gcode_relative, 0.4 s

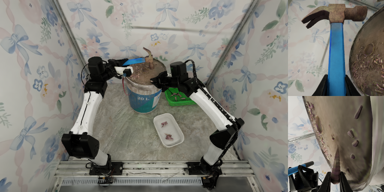R 401 20 385, 54 72 -45, -42 -24 -88, 14. L 449 171 479, 72 -69 -1, -20 -19 -96, 25. Camera -119 78 884, 63 -1 -78, 0 -100 1

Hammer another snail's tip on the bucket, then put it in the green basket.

T1 G91 G1 X1.0 Y0.8 Z-10.9 A0.1 B0.1 C-0.1 S0.0
T2 G91 G1 X0.0 Y0.0 Z0.0 A0.0 B0.0 C0.0 S0.0
